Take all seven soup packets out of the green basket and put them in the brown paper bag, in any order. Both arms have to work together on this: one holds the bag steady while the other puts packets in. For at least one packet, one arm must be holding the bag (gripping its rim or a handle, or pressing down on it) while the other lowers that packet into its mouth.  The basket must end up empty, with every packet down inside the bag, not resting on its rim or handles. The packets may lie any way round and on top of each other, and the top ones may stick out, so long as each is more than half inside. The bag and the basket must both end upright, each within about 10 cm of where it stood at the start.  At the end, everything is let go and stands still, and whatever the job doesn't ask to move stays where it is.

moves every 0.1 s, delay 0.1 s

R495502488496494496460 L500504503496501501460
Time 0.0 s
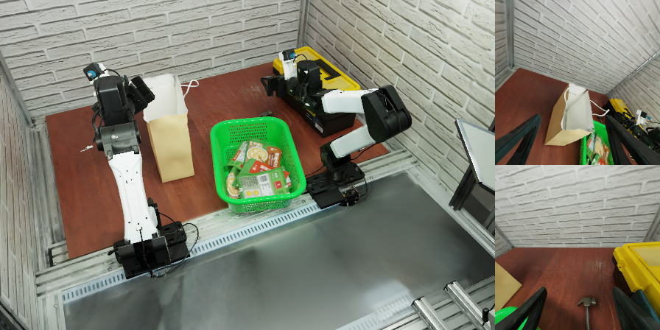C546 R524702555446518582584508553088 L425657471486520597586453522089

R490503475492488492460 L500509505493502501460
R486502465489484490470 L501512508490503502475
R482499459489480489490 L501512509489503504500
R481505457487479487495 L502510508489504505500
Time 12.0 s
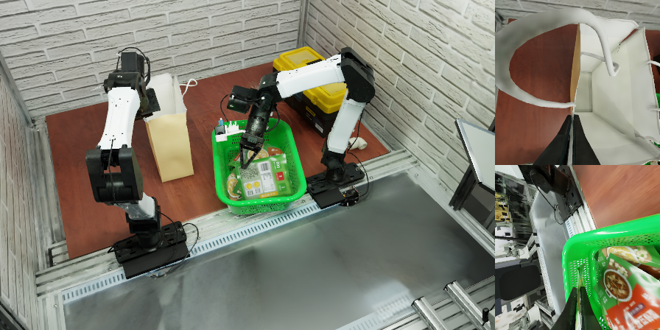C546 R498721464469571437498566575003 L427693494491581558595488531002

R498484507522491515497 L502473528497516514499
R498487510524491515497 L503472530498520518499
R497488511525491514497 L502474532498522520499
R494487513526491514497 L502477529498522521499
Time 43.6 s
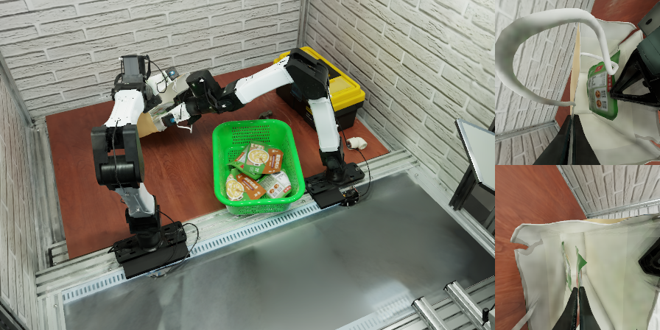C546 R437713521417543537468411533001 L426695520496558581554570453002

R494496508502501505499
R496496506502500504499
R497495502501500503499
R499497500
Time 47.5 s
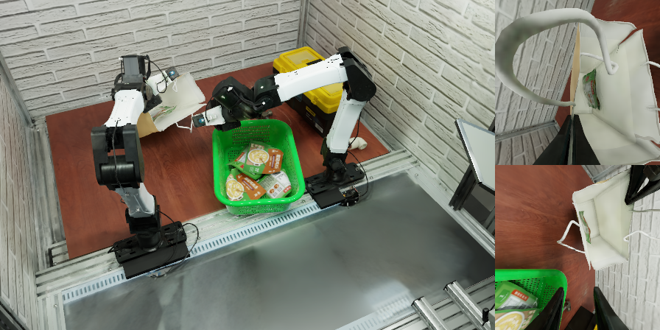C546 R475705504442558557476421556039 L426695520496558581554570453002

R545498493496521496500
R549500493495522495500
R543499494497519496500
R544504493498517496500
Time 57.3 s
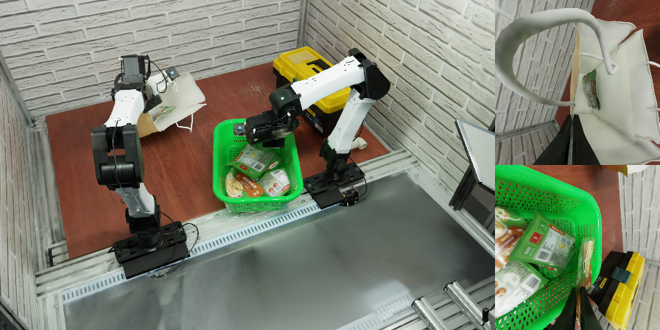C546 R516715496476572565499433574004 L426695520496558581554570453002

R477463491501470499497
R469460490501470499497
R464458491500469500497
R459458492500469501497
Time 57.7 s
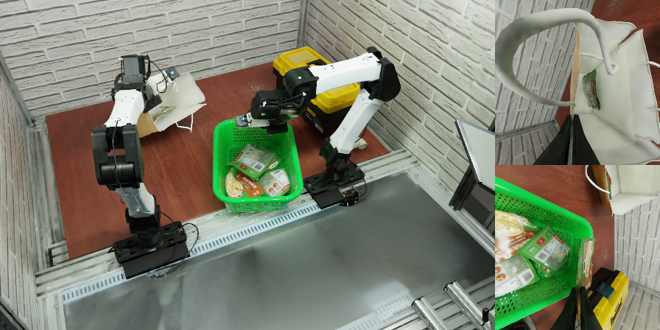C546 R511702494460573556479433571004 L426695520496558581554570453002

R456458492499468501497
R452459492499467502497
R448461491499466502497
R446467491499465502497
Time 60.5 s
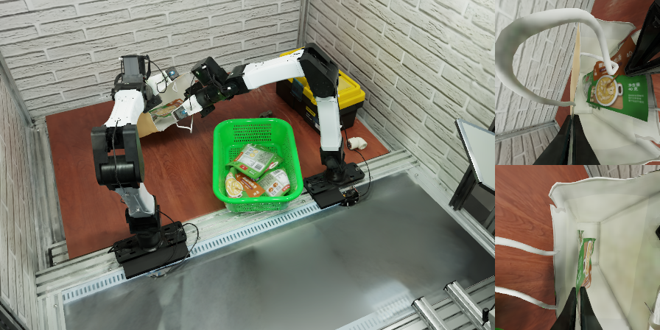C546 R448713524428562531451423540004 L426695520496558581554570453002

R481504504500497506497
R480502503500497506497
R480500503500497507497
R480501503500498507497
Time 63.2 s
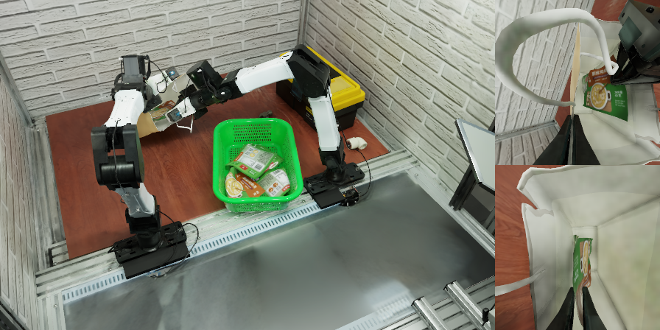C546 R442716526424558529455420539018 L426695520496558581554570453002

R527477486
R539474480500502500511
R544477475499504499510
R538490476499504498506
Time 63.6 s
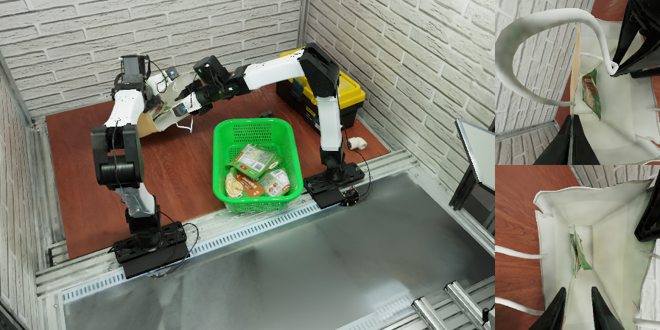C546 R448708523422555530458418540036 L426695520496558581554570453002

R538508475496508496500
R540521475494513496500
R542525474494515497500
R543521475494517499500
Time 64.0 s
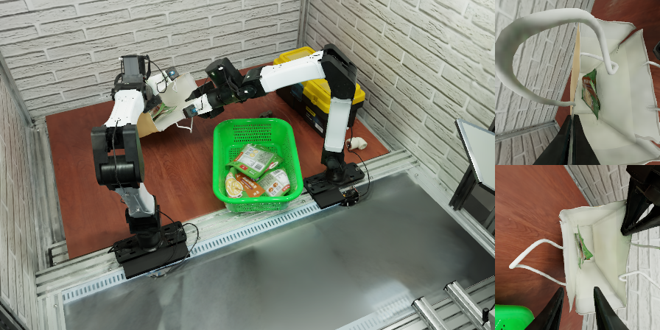C546 R458707515423555533461419545039 L426695520496558581554570453002

R543516478494519501500
R542513480495520502500
R542514481494523502500
R544517482493526502500
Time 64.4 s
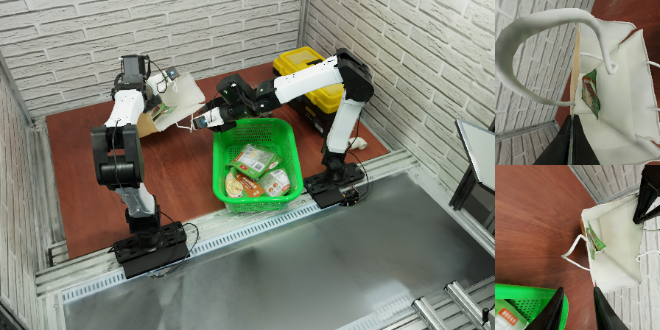C546 R468710505427555539470422555039 L426695520496558581554570453002

R542518486492528502500
R541518490492530502500
R540517495492530502500
R540516496493531502500
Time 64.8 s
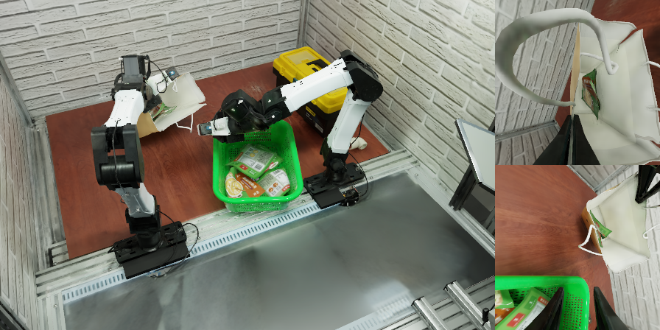C546 R476713497434557549487427567039 L426695520496558581554570453002

R540515495493530502500
R538513494494530502500
R536512494494530502500
R536512495495530501500
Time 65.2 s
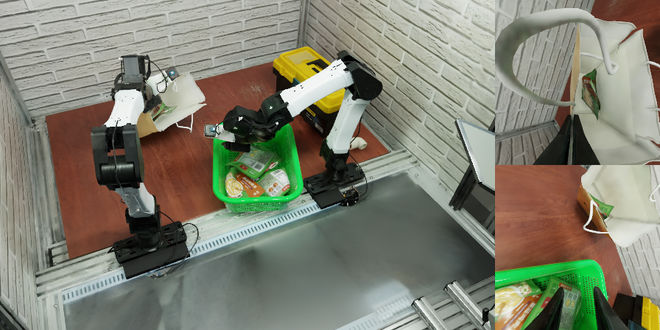C546 R484716491444560558508435576039 L426695520496558581554570453002

R536512497495530501500
R536512499496530501500
R536514499497527501500
R536516498499525500500
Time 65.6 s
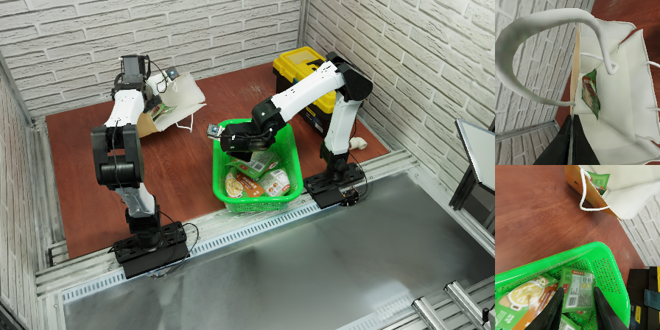C546 R490720487458565563532445577039 L426695520496558581554570453002

R531525500502517499500
R525529503504511498500
R520530506505506497500
R517529507506503496500
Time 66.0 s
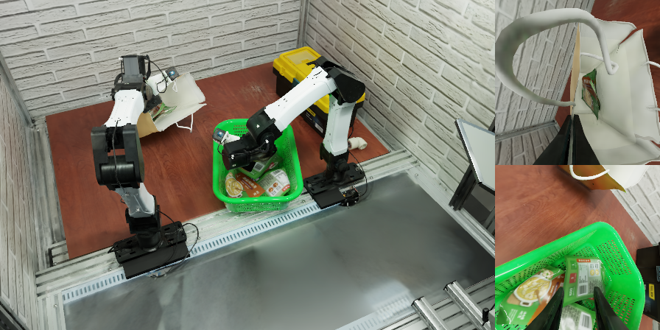C546 R495727484468567566546450573039 L426695520496558581554570453002

R512524505506500496500
R510520504506499496500
R510517505506499496500
R510515505506499496500
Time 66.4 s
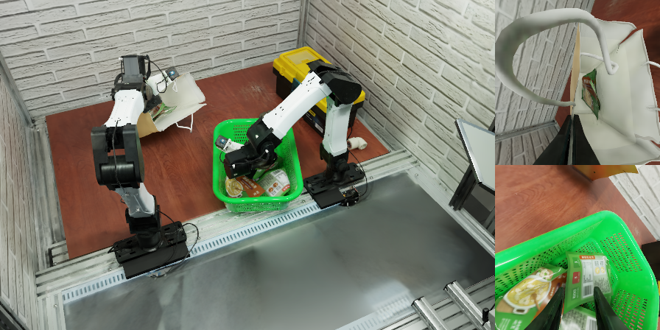C546 R496734485469567567548450572039 L426695520496558581554570453002

R512514506506499495500
R512513506507498495500
R512513506507498494500
R513513507507498494500
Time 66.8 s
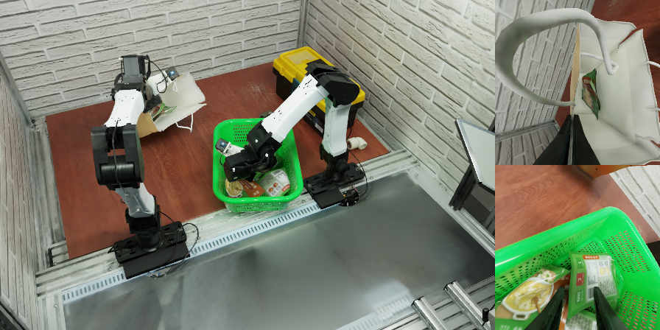C546 R496737484468567567549452572039 L426695520496558581554570453002

R512509507507498494500
R513506507507498494500
R513504507507498493500
R513504507507498493500
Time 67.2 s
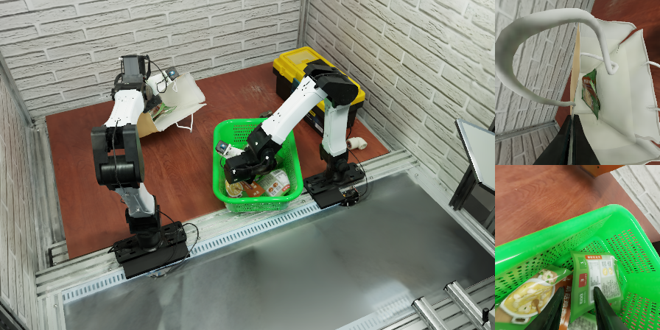C546 R496739484467567566550452573039 L426695520496558581554570453002

R514504507507498492500
R514504507507498492500
R512504507507498493500
R509502506506499495500
R505499505505499497500
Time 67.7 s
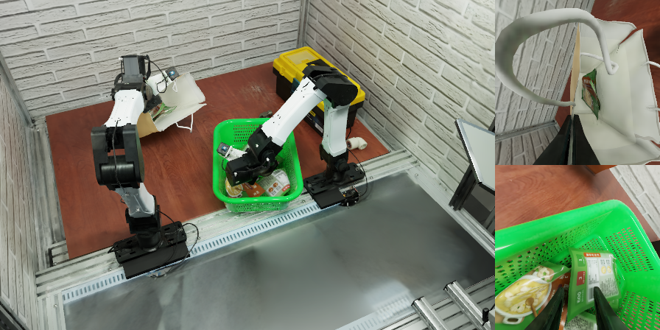C546 R498740485469567568547449572039 L426695520496558581554570453002

R502498503503499499500
R501498501
hold
hold
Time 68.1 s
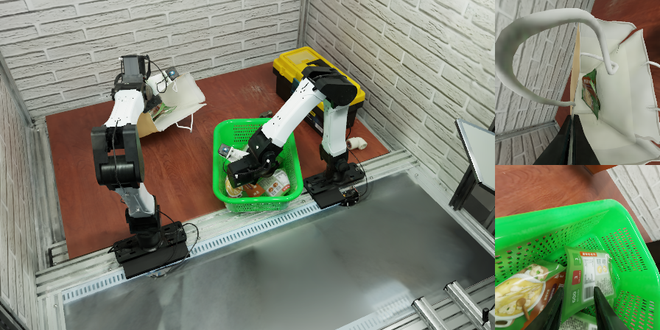C546 R499740486470565570545445570039 L426695520496558581554570453002

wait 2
R499502500
R499505500
R499507500
R498509499
R497510499
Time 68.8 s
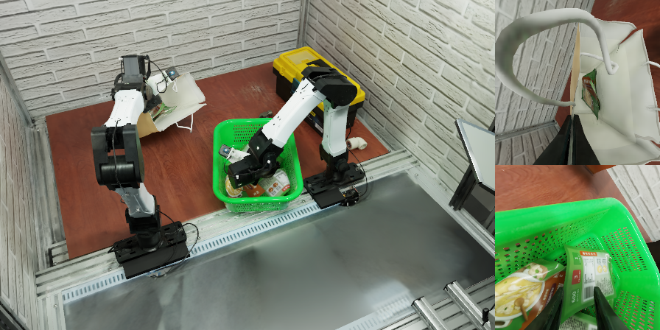C546 R500741486470565570545445570039 L426695520496558581554570453002

R497510499
R497511499
R497511499
R497510499
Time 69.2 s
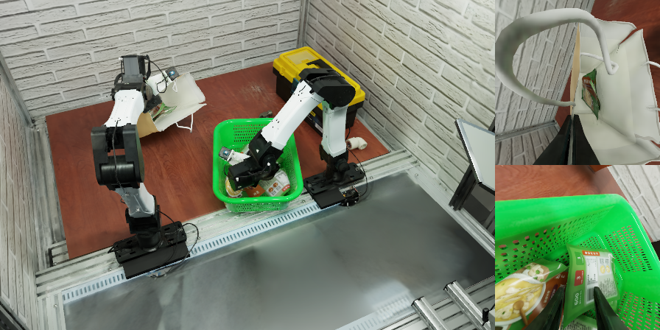C546 R499743486470565570545445570039 L426695520496558581554570453002

R498511499
R497511499
R498510499
R497511499
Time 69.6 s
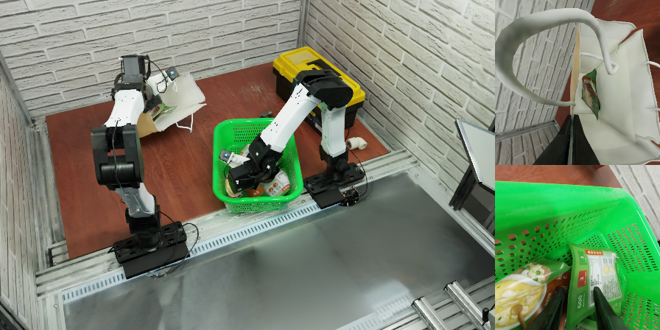C546 R499746486470565570545444570039 L426695520496558581554570453002

R497511499
R498510499
R498511500
R498511500
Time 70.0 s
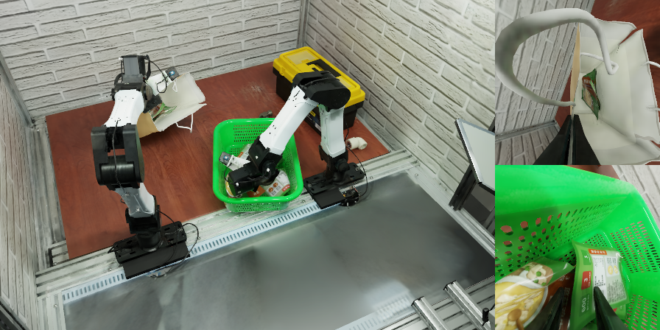C546 R499748486470565570545444570039 L426695520496558581554570453002

R498511499
R498511499
R498512499
R500500500500500500500
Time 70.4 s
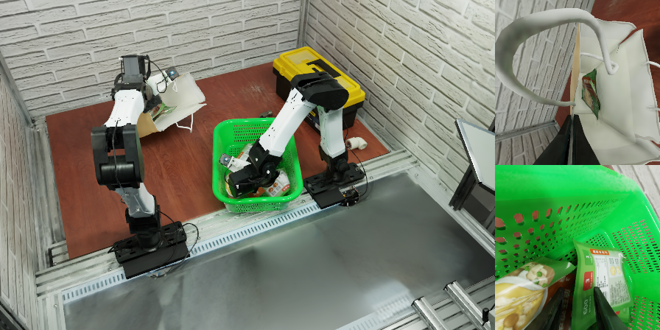C546 R499750486470563571545444569039 L426695520496558581554570453002

R500500500500500500500
hold
hold
R505500508
R510499516
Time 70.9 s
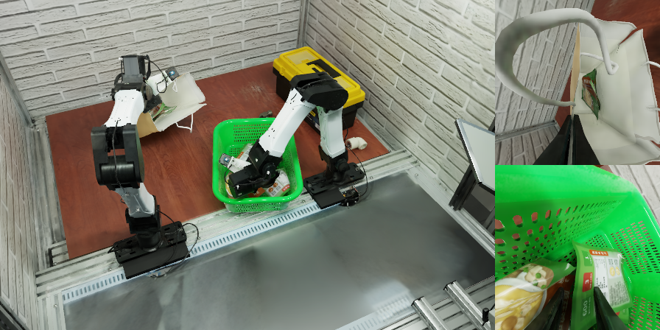C546 R499750487469562572545443569039 L426695520496558581554570453002

R511494517
R505487512
R497486504497500502460
R496488501498500502460
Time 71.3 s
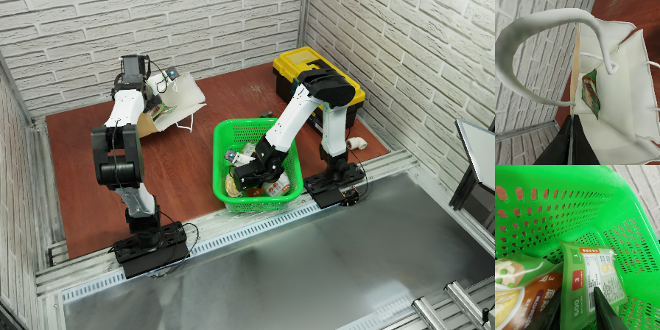C546 R503748491469562572544442569028 L426695520496558581554570453002

R498488501498501501482
R496492495493502501491
R496490494490503502493
R496488494489503503494
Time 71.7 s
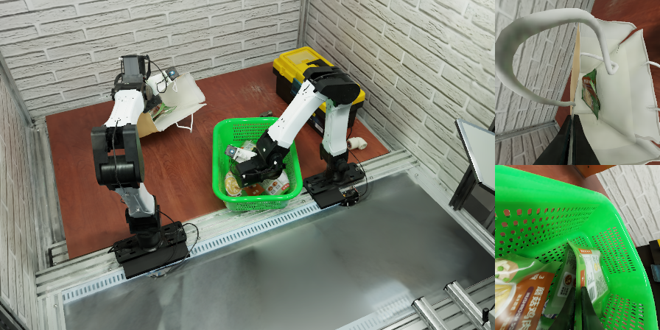C546 R504742493469556577541435564006 L426695520496558581554570453002

R496485495488503504495
R497484496488502504500
R497483497488502503500
R498481498490502502500
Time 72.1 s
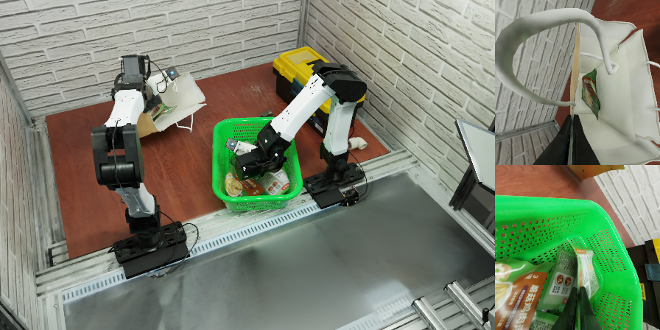C546 R504736494469558575543438565003 L426695520496558581554570453002

R497477498493501502498
R498475499495501501498
R499481500496501501498
R499488500496501501498
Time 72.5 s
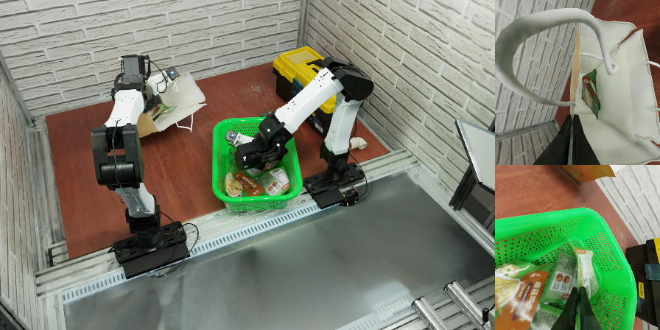C546 R504730493468561573544442568003 L426695520496558581554570453002

R499494500497501500498
R498496500497501501498
R497496500496502502498
R496496500496502502498
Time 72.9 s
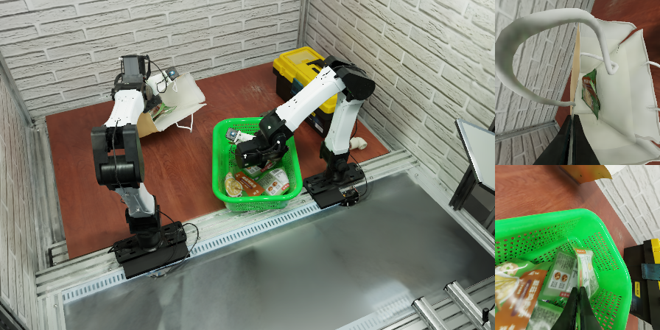C546 R505729494469561573543441568003 L426695520496558581554570453002

R496496499497501502498
R497497499498501502498
R499498499
hold
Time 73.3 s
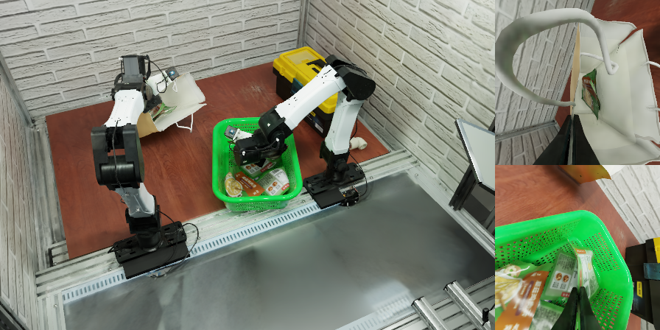C546 R504728493469563572545443569002 L426695520496558581554570453002

hold
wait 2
R500487499500492501498
R499473497500484502498
R500462495501477502498
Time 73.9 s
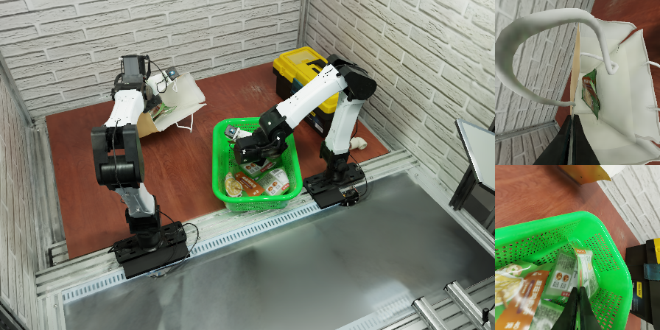C546 R504726493466563570543444571002 L426695520496558581554570453002

R500461494503474500498
R499463493505472497498
R496463491506471496498
R493456489506470497498
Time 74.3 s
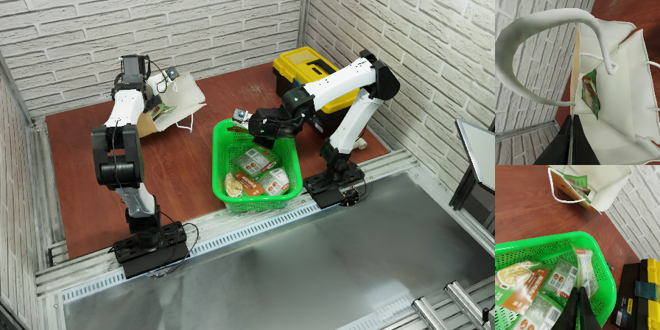C546 R505710493448561560530447579002 L426695520496558581554570453002

R489447487505469499498
R486445487504469500498
R484448488504469500498
R480458490505468499498
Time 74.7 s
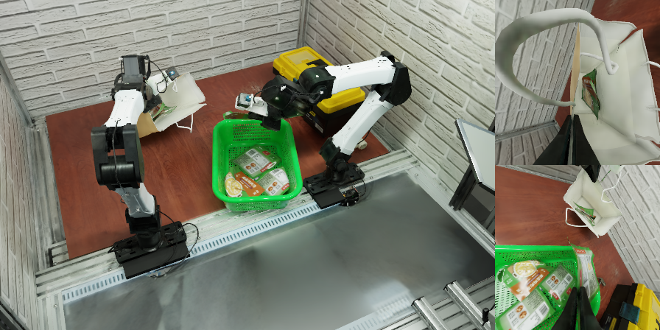C546 R503693491433558546510445583002 L426695520496558581554570453002

R475465491505467499498
R468472494504466500498
R460474494503464503498
R455478493502463505498
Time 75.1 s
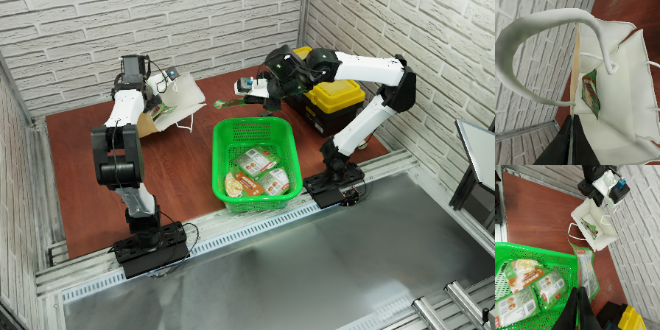C546 R500682494426559531489443581002 L426695520496558581554570453002

R454480491502461506498
R453488494502468508498
R451495499502475509498
R455501501503482509498
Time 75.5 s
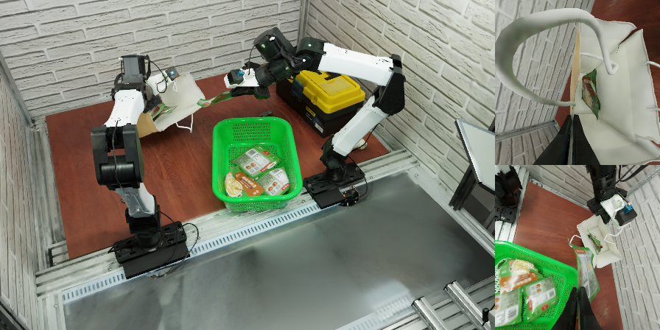C546 R490681498421561513469444577002 L426695520496558581554570453002

R456505507504488511498
R457507513505491512498
R458511516505493513498
R456515518505494511498
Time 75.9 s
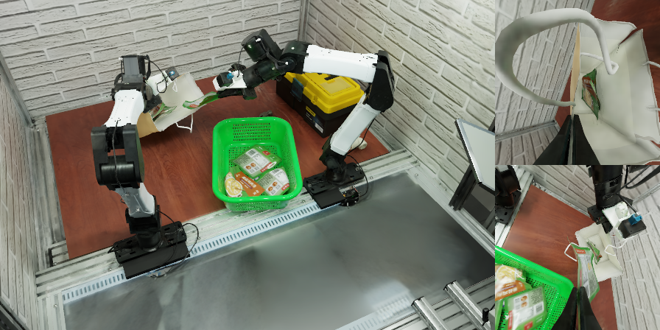C546 R480685502418557508465441573002 L426695520496558581554570453002

R456516518505495511498
R458513517505495511498
R459514518504495511498
R459516519504495510498
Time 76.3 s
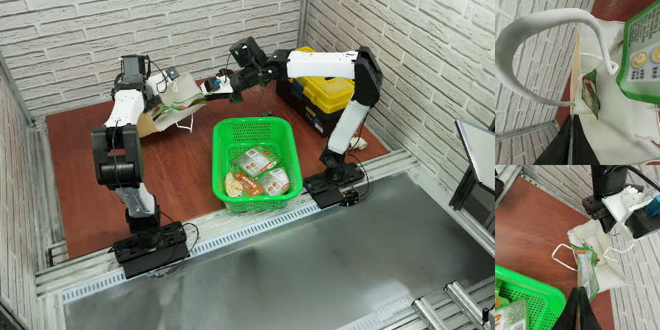C546 R470693509417554509467437571002 L426695520496558581554570453002

R461515517503495509498
R461518517503495508498
R461516517503495508498
R462512517504495509498
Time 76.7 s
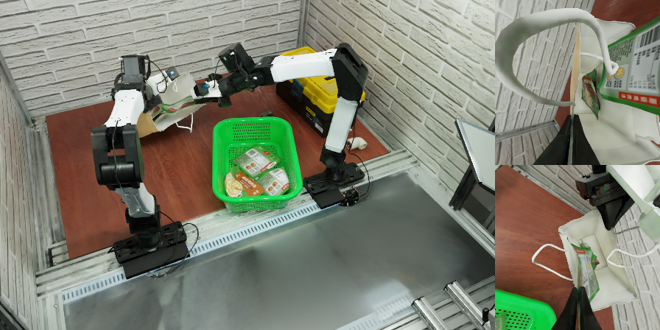C546 R461701516416553509467437570002 L426695520496558581554570453002

R463507516504495510498
R465502514504495511498
R468499513504495511498
R471497511504496510498
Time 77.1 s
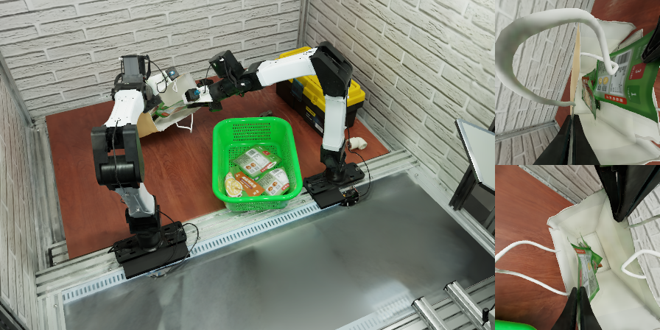C546 R453709522416553509467436570002 L426695520496558581554570453002

R477494507503496509498
R479493505503496509498
R480494504503496508498
R480496504503496508498
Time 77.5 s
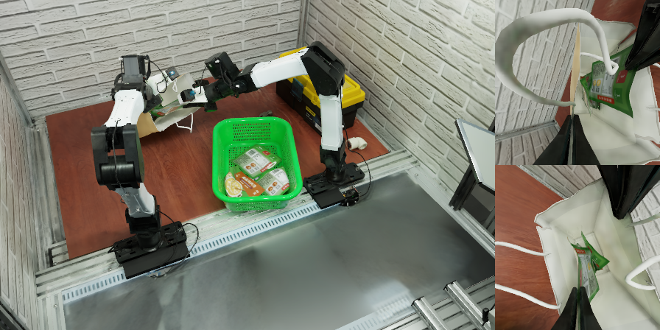C546 R449711524415551510469435569002 L426695520496558581554570453002

R481498504502496507498
R482498504502496507498
R483497504502496507498
R483497504503496507498
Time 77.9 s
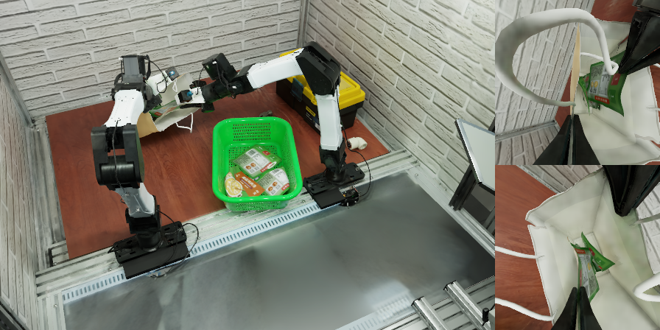C546 R447713526415551510469435569002 L426695520496558581554570453002

R485496502503496507498
R486494501502495507498
R487493500502495506498
R488492499502496506498
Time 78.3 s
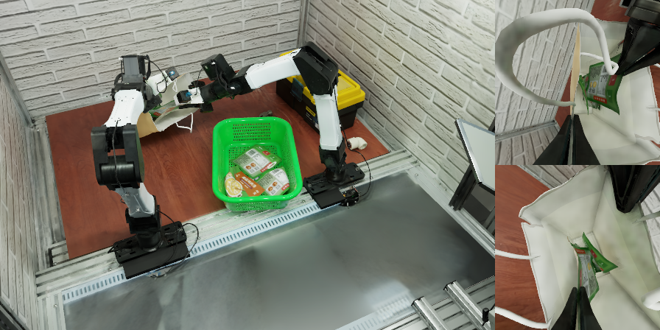C546 R446713527414551510469434569002 L426695520496558581554570453002

R489494498502496506498
R490496497502496506498
R490496498502496505498
R492495499502497505498
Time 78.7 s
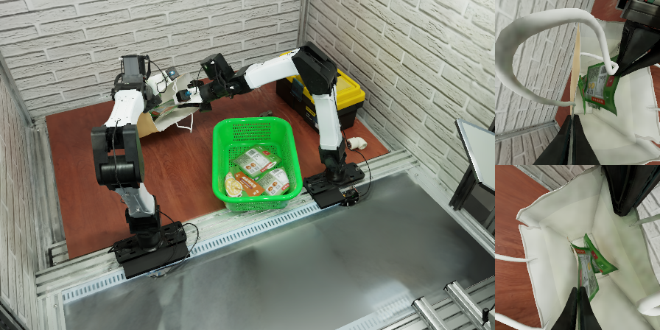C546 R445713527413549509469434568002 L426695520496558581554570453002

R495494500502498504498
R497493500501500503498
R498494501
R500497501
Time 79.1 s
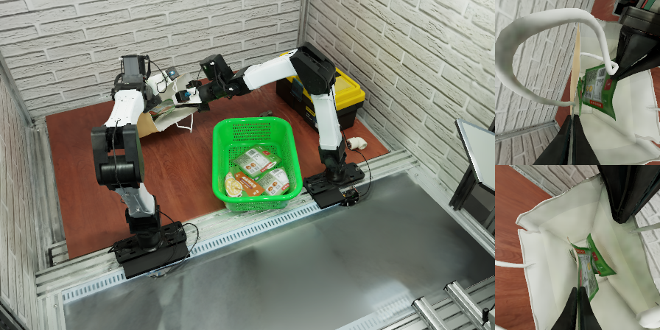C546 R443712527412546507470432567002 L426695520496558581554570453002

R501498502
R500498502
R500498502
R501499502
R501499501
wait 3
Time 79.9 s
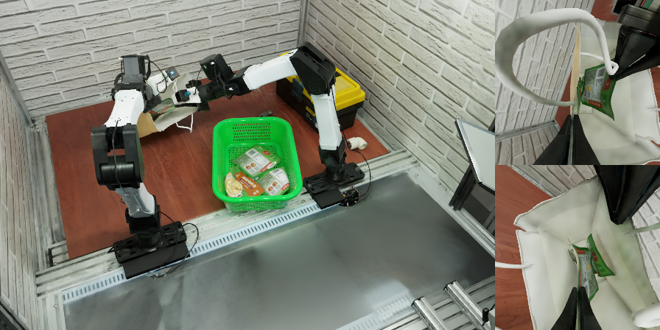C546 R443712527411546507470431566002 L426695520496558581554570453002

hold
hold
hold
hold
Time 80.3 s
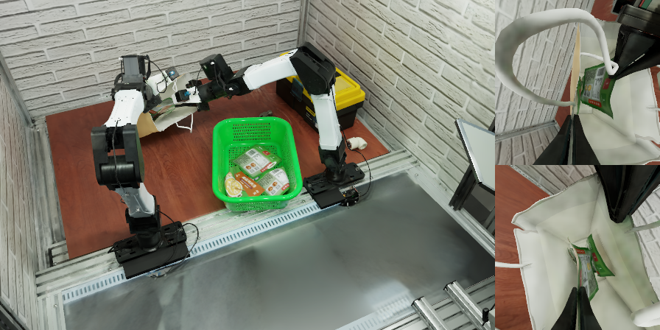C546 R443712527411546508471431566002 L426695520496558581554570453002

R502499499500500500526
R503498499500499500526
R517488493500499500520
R532479487
